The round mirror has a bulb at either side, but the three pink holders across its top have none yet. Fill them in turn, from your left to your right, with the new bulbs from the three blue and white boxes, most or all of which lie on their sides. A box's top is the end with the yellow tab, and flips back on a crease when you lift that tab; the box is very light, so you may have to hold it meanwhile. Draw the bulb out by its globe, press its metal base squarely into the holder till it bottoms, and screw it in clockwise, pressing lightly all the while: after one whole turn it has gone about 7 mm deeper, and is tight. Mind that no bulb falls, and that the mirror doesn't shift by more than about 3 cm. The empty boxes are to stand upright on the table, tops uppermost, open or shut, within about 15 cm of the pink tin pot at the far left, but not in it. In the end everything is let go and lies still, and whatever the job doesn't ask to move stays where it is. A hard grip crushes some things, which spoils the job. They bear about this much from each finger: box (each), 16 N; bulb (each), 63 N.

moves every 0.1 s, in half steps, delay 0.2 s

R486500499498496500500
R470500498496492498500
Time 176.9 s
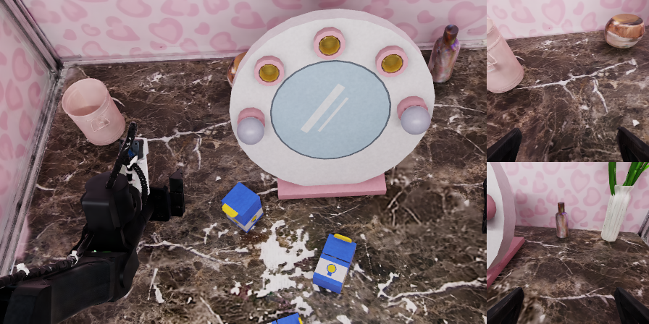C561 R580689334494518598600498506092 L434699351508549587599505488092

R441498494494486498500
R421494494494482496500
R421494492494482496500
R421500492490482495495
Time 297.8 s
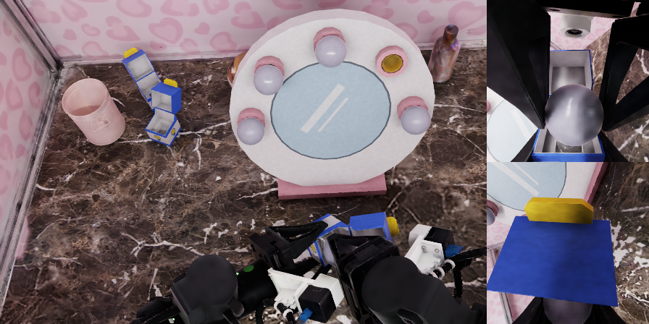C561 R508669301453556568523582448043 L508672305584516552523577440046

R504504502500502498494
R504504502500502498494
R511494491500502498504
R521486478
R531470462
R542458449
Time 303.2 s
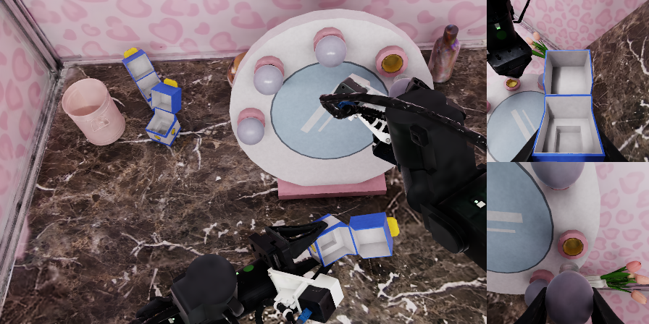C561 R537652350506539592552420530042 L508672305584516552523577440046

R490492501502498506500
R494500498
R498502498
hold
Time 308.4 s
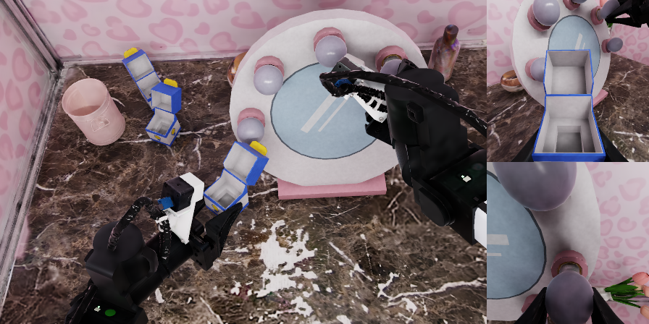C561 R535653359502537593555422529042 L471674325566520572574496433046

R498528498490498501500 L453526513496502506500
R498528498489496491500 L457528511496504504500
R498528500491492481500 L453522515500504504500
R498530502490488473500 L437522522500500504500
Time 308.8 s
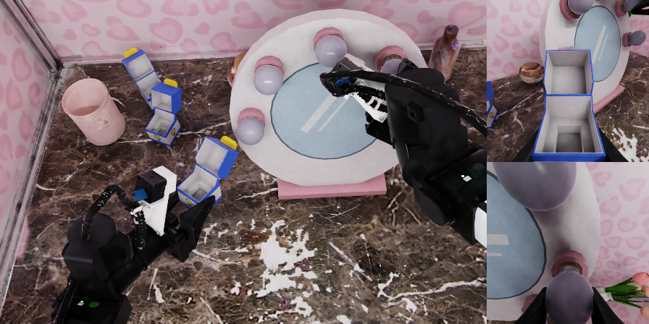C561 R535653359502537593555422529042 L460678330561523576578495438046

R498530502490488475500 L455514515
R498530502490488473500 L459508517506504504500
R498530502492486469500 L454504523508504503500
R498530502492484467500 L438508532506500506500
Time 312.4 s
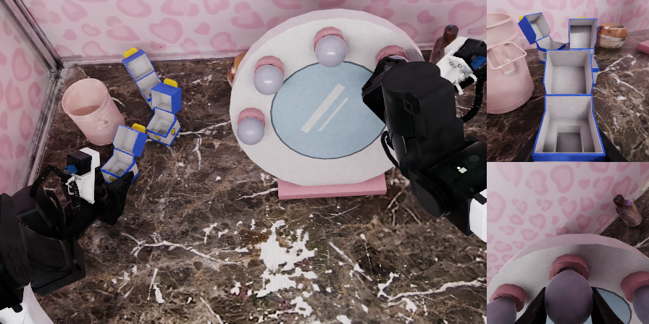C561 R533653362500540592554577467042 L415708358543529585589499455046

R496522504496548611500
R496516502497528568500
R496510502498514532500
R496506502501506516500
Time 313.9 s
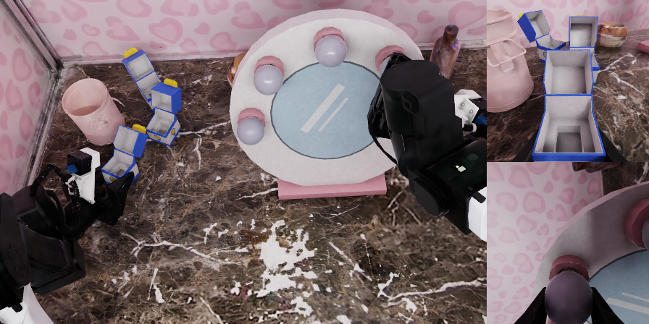C561 R533652362500539592475589462042 L415709358543530585589498455046

hold
hold
R496498502
R496498502
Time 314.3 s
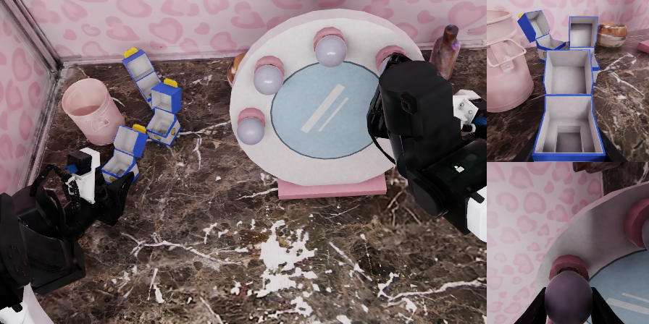C561 R533652362501539592475589463042 L415709358543530585589498455046

R496498502502498500535
R498498502502498500535
R500500498500498498520
R501504492
R503506492496498496500
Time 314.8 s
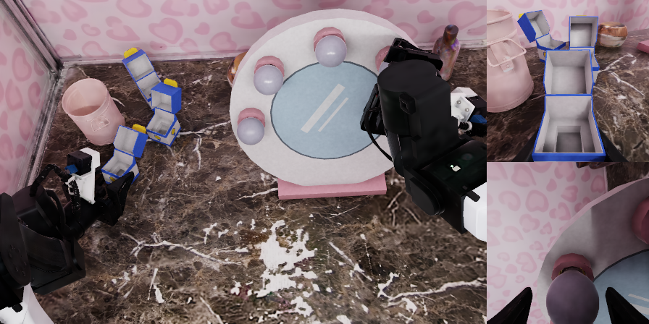C561 R532651364500536593473590465075 L415709358543530585589498455046

R503508492496498496500
R503508492495482452500 L500490500
R503508492493466408500 L500482500
R505506492495452372500 L500478500502500500514
R505504492496446354500 L500474500502500502508
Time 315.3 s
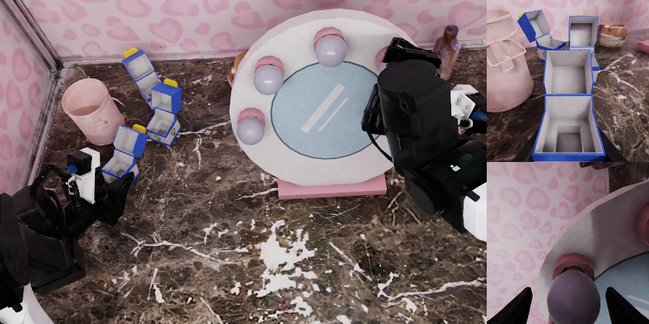C561 R532651364500536593483592464075 L415709358543530585589498455046

R506500494497442346500 L500472500504500502513
R506500494497440342500 L500470502504500502507
R507500491497440340500 L493466488504500502505
R507500491499440340500 L486460475
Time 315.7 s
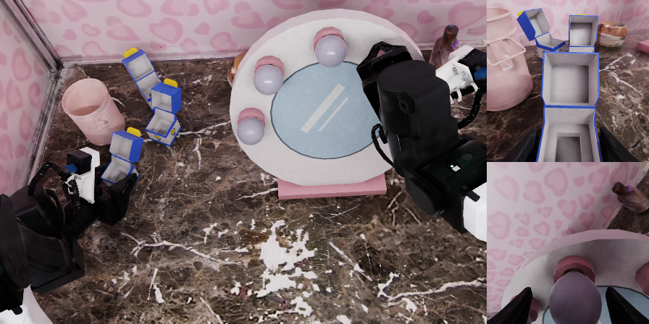C561 R532652363501537593552579468075 L415709358544531584589497455061

R508500493499440340500 L479450457
R508498493499440340500 L476450442
R507498491499438340500 L479448435490504507505
R509500491499440340500 L485446433477506512505
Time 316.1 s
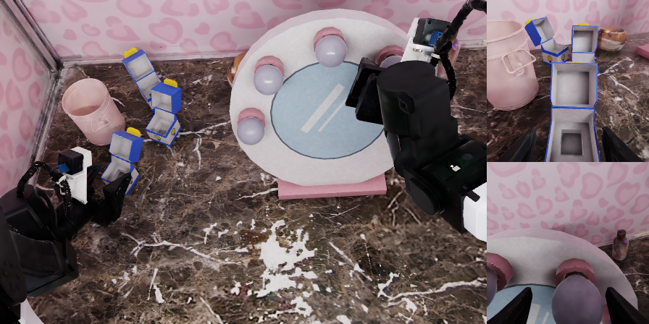C561 R532653363502537593598517491075 L412704355541531586590498457064

R509500491499440340492 L491450436471508514506
R509500491499440340492 L494462440467508512500
R509498491500456386482 L501498452470508506500
R509496491499474430486 L507520459474506500500
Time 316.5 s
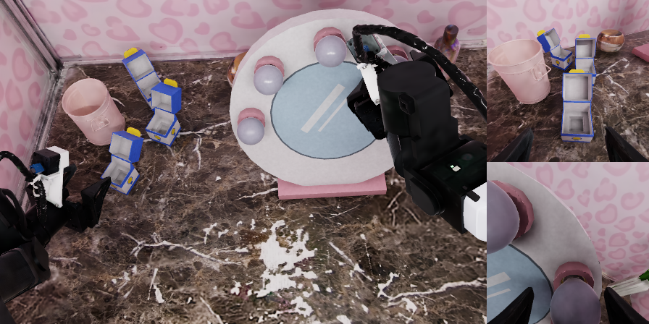C561 R533654363502536593580444521070 L407692348538538584591502458071

R507496491500486466492 L508524469482504497500
R507494491501494484500 L505510480492502501500
R507494491502498494500 L499498490
R507494491 L498494494
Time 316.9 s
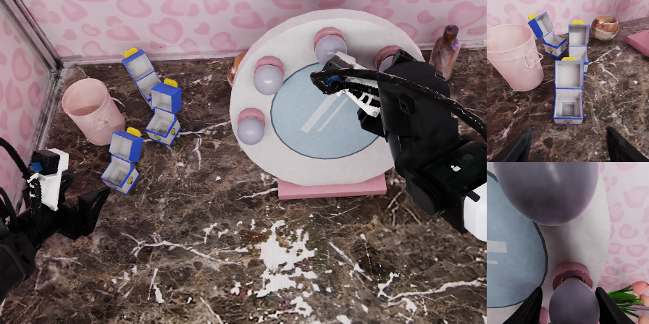C561 R533655363502536593549419531054 L408694344541547578589497455071

R506494496500500502481 L498492494
R504498500500500502481 L498490496
R502506506500500502490 L500492498
R501510510500500502495
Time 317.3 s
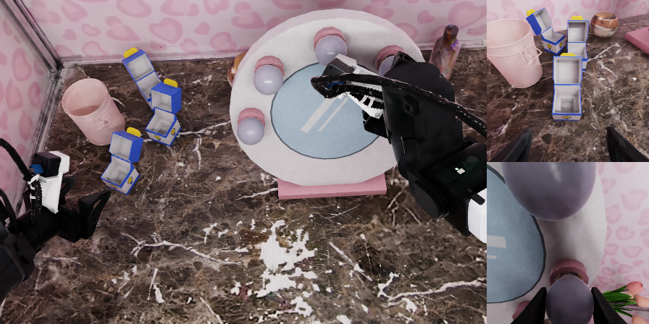C561 R534653362501536593547417531043 L408694343540548578589497455071

R501510510499518546495
R503510510500536590495
R503512510501550628505
R501512512500558646500
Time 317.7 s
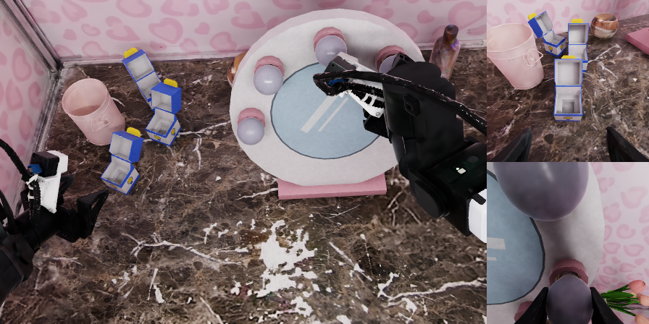C561 R534653362501536593554421529041 L408693343540548578589499455071

R501512510501560656500
R499514510501562662500
R499514512502562664500
R499514512502564666500
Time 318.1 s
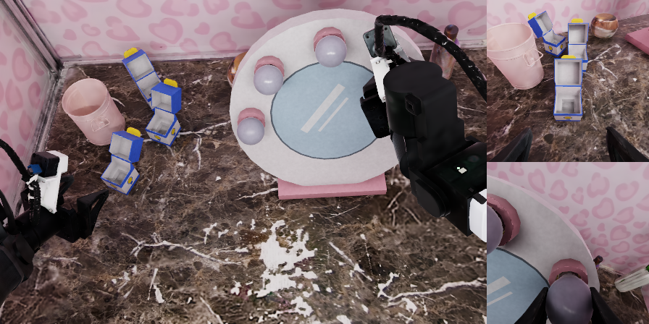C561 R534653362502536593596472509041 L408693343540548578589499455071

R497514512502564668500
R497514512502564668500
R495514512502564670500
R495514512502564670500
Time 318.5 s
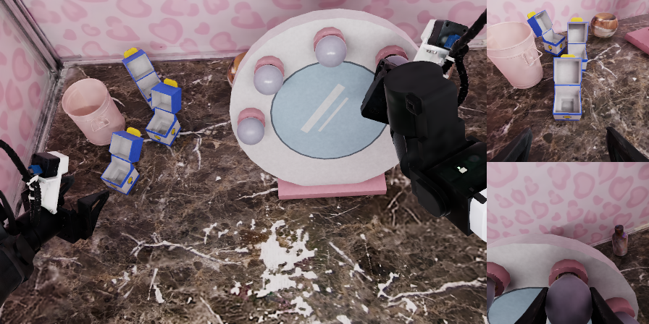C561 R534653362502537593587545480041 L408693343540548578589498455071

R495514514502564668500
R495512514502564668500
R493510515503546624500
R493508515504530582500
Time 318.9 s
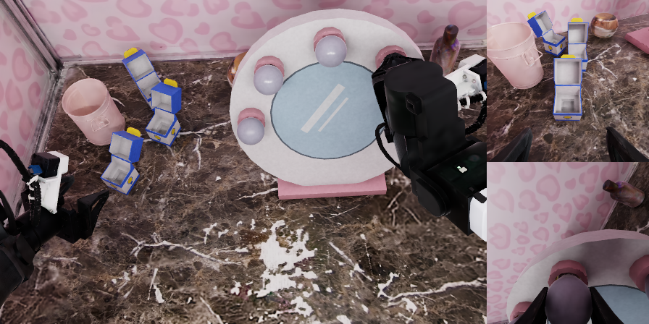C561 R534653363502538592522590462041 L408693343540548578589499455071

R493506509502518552535
R494504502502512534535
R493500488501508520520
R494498472501504510500
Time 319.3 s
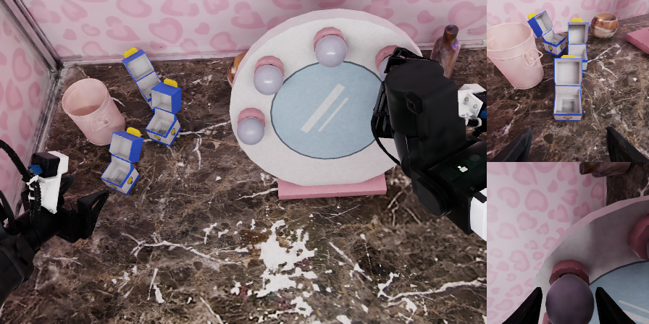C561 R534652363500538592482591463065 L408693343540548578589499455071

R497488462500504506500
R497482458
R497486462
R500500468
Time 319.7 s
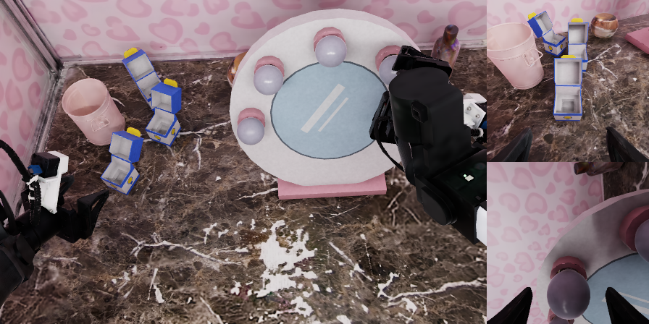C561 R535651360499537593476590464075 L408693343540548578589499455071

R500510474494504498500
R498512476494504498500
R498510476
R498508476
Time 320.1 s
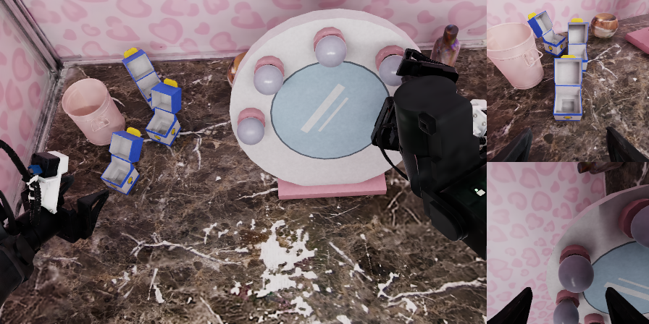C561 R535648355499536593474590465075 L408693343540548578589499455071

R498506478
R499508482
R499510488
R499514492
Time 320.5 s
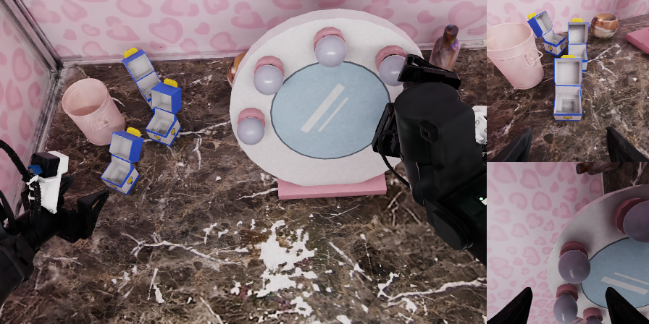C561 R534647352499536593474590465075 L408693343540548578589499455071

R500516494
R498514494
R498514494
R498510496
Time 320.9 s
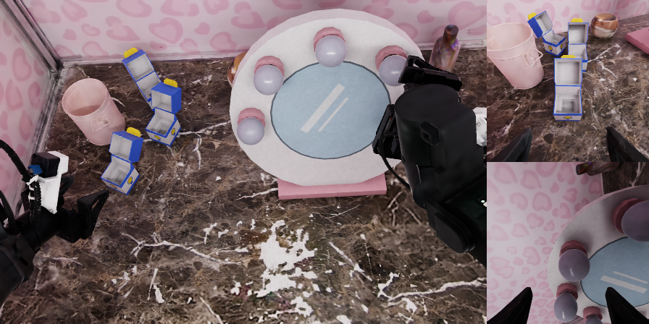C561 R534647352499537593474590465075 L408693343540548578589499455071

R500508498
R500506500
R500506502
R498504502
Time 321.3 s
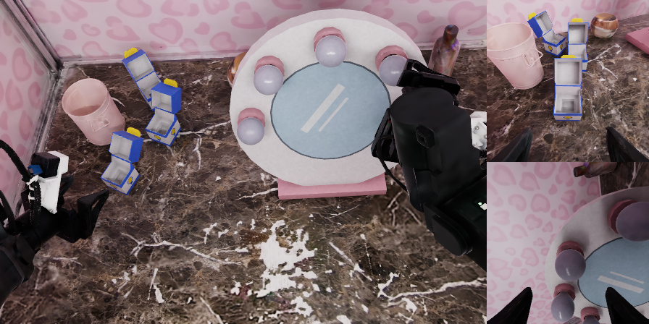C561 R534648351500537593474590464075 L408693343540548578589499455071

R498504502
R498504502
R498504502
R498504502
R498504502
hold
R498504502
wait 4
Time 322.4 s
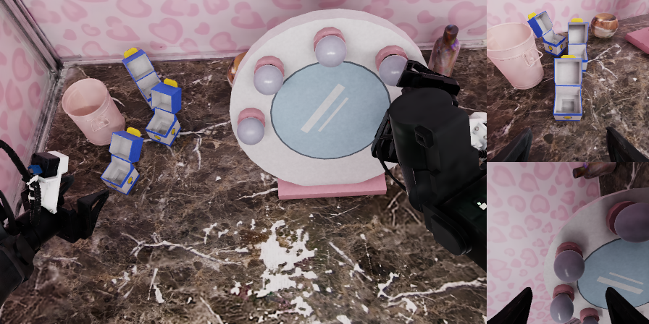C561 R534648351501538593474590464075 L408693343540548578589499455071

hold
hold
hold
hold
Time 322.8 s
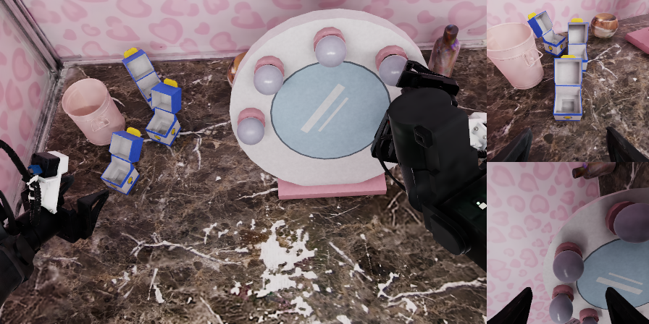C561 R534648351501538593474590464075 L408693343540548578589499455071

hold
hold
hold
hold
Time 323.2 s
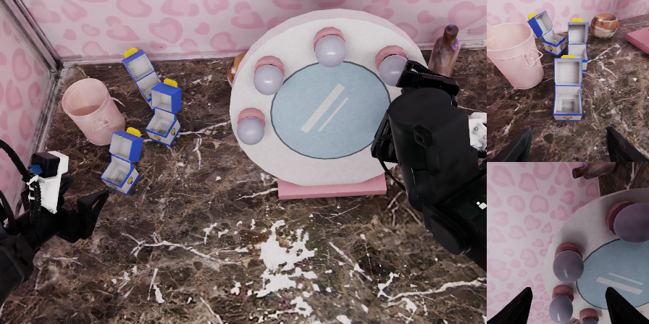C561 R534648351501538593474590464075 L408693343540548578589499455071

hold
hold
hold
hold
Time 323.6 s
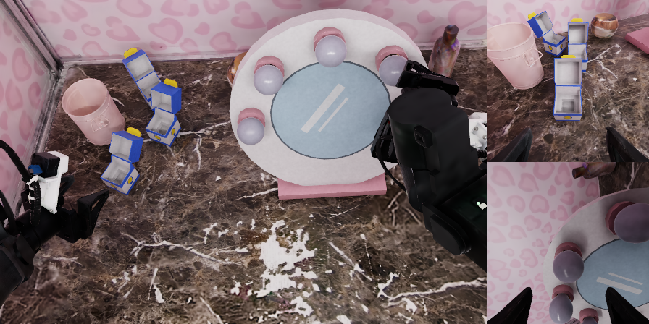C561 R534648351501538593474589464075 L408693343540548578589499455071

done
